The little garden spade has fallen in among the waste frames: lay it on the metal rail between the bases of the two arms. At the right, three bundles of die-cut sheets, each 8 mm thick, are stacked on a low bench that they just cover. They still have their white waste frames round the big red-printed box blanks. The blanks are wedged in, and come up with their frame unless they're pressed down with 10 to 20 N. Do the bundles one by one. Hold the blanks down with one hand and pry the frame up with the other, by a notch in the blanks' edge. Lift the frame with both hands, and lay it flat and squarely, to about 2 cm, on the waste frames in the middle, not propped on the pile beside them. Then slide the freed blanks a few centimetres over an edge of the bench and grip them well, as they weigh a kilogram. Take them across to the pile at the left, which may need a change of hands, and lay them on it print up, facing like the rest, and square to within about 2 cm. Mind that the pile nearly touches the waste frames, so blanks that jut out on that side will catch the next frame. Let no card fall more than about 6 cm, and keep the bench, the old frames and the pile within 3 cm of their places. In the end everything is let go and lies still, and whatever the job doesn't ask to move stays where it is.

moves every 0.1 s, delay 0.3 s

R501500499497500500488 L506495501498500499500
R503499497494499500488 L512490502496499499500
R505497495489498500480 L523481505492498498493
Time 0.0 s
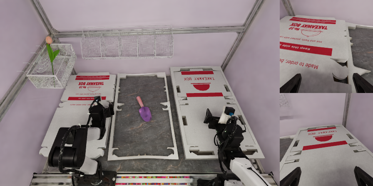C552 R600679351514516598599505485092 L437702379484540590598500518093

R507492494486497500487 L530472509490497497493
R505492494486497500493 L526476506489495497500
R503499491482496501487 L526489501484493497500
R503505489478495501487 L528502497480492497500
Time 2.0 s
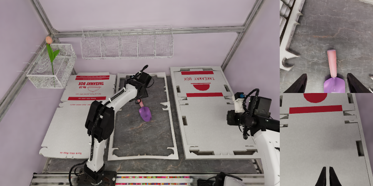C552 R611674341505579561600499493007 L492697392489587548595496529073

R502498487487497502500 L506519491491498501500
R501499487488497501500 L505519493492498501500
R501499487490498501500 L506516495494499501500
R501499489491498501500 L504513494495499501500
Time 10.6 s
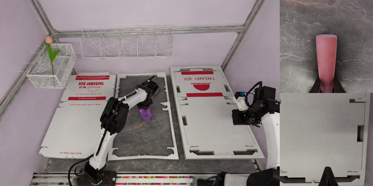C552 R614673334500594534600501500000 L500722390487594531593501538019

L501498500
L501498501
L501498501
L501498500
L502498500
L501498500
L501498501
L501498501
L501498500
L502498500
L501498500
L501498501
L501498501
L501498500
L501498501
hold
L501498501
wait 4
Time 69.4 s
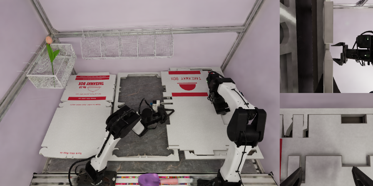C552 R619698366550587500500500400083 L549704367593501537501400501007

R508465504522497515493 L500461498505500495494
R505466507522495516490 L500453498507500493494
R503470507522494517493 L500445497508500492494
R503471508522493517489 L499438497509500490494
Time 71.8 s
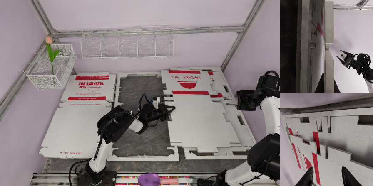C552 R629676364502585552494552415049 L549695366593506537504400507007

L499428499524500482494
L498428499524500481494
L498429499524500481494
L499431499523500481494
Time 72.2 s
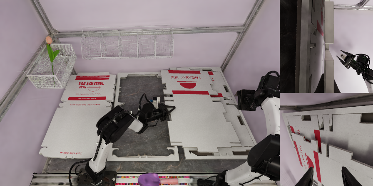C552 R628675364499584554494554416049 L549694366593506537504400507007

L499433499523500482494
L499436499523500482494
L499440499521500483494
L499445499520500483494
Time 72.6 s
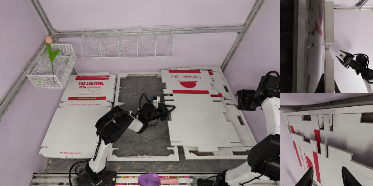C552 R628675364499584554494554416049 L549692366593505537503400506007

L498450498518500484494
L497454497516500484494
L496457497515500485494
L496459497514500486494
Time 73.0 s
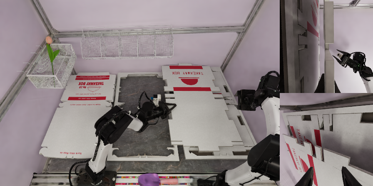C552 R628675364499584554494554416049 L549688367593501537501400501007

L495460497514499486494
L495460497514499486494
L495460498514499486494
L495460498514499486494
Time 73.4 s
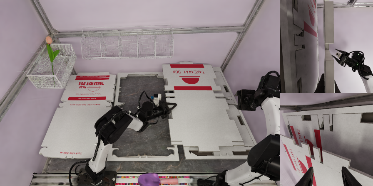C552 R628675364499584554494554416049 L550687367593500537500400499007

L489462496514500486494
L484464494513501487494
R500500502501500501500 L471467489513503488494
R499501503502499501500 L458472486512504490494
R499501503 L460473486512503490494
R495503508505498502500 L458472489512503490494
R491506513507497504500 L457471489512502490494
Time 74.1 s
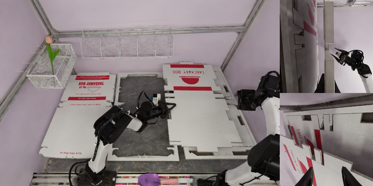C552 R628675364499584555494555416049 L547687366594500535500400499007

R490508514507496505500 L457471487512503491494
R486508517510495506500 L455469487512503491494
R482508521513493507500 L455469488512503491494
R480510522514492508500 L457471487512503492494
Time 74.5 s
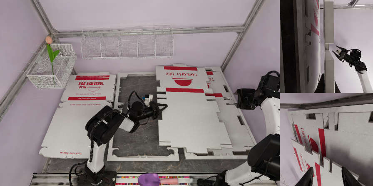C552 R627674367497580559494559420049 L534688365594503534502400502007

R477505522516491508500 L456476486511504493494
R476501523518490508500 L456481486510504495494
R476500521517490507500 L459487485508504496494
R473498518517489508500 L458492485505504498494
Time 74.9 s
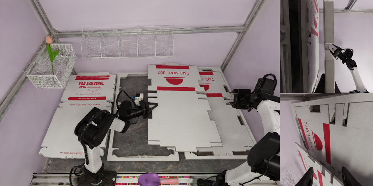C552 R624677372488573567494567426049 L521683366594501535501400501007

R472496516518488508500 L458497485503504499494
R473497513516489507500 L461501485502504500494
R469496509518486507500 L464506486500503501494
R465495508520484508500 L468511487498503501494
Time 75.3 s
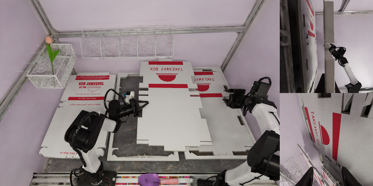C552 R618678377477561576494577436049 L507678365594497535498400497007

R460495501522481508500 L478515488496502501494
R457492497523480508500 L486519490495502501494
R456490490523478508500 L494521491494501501494
R455487485523477507500 L497522492493500500494
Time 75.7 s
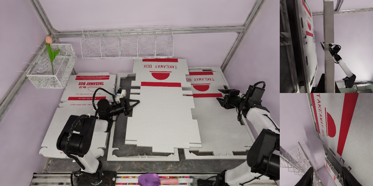C552 R610680380464547581494585448049 L496673364595496532498400492008

R455487478523476506500 L497522494493499500494
R455488473523476505500 L496522496493497500494
R466488478518482503500 L496522498493497500494
R468489475517482502500 L496522498493496500494
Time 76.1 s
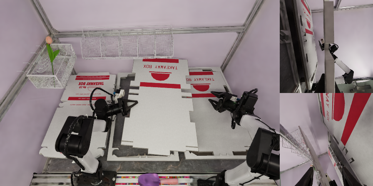C552 R600681378448531580494592460049 L494673363596496529498400491008

R468490470516481501500 L497521499493497500494
R471496470513483501500 L497516502495497500494
R470498466513482500500 L498510505498497500494
R472497466513482499500 L498505505
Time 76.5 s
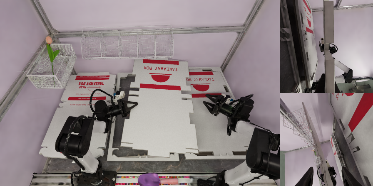C552 R590679371433515573495597475049 L494674361596496528498400492008

R473499465512483499500 L498501503
R478499471509486499500 L499498500
R481499475508488499500 L501497497503502500494
R484499477507490499500 L503497495503503500494
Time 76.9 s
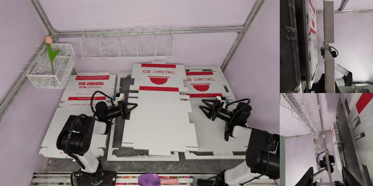C552 R582679362421506561497599486049 L493679362595498532498400499008

R485501478506491499500 L503497495503503500494
R486502480504492500500 L502497496503503500494
R488502483504493500500 L502497496503503500494
R489502484503494500500 L502496497503502500494
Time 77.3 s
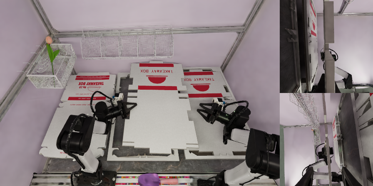C552 R577679356415502553498600493049 L492679363594498534498400499008

R491504486502495500500 L502496498503501500494
R491504486502495500500 L501496500503500500494
R491505486502495500500 L500495501503499500494
R492505488501496500500 L499495501503499500494
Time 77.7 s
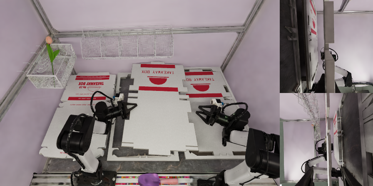C552 R575678352413501549499600497049 L493679362595498532499400500008

R493504491500497500500 L499495501
R494503493 L499496501
R495504494 L500496501
R495504494 L500496501
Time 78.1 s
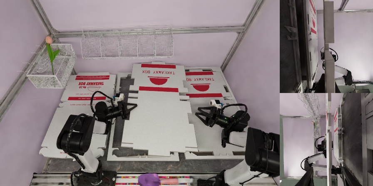C552 R574679350411500546499600499049 L493679362595498531499400499008

R496504494 L499496501
R496503495 L499496501
R498501497 L500496501
L500496500
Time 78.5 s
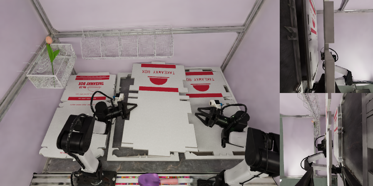C552 R573679350411500545499600498049 L493679362595498531499400498008

L500496500
L500496500
L500496499
L500496500
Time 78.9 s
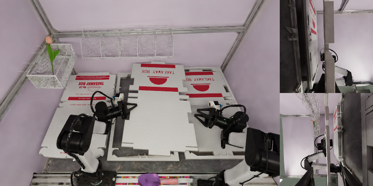C552 R572680349410500544499600497049 L493679362595498532499400498008

R497500501 L500496500
R494502503 L500496499
R488503506 L500497500
R484505510 L500497500
R480505515
R479505519500504501500
R479503522500505501500
R481501524500505501500
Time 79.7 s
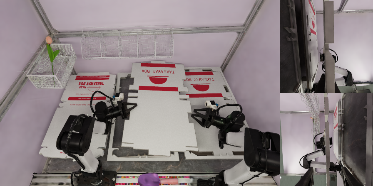C552 R567680348409500541499600499049 L493678362595498532499400498008

R489498522500506501500
R491498521500506501500
R492500519500505501500
R491501518499504501500
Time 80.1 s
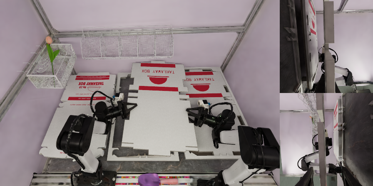C552 R559681351408499540499600499049 L493678362595498532499400498008

R494500516499504501500
R496500515499504501500
R496500515499504501500
R497501513499503501500
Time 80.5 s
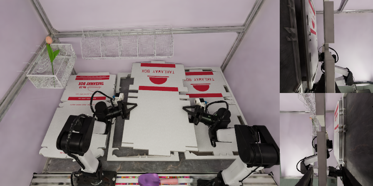C552 R555681354409499541499600499049 L493678362595498532499400498008

R499501512499503501460
R502501511499503501460
R502500510499503501470
R502501509498502501491
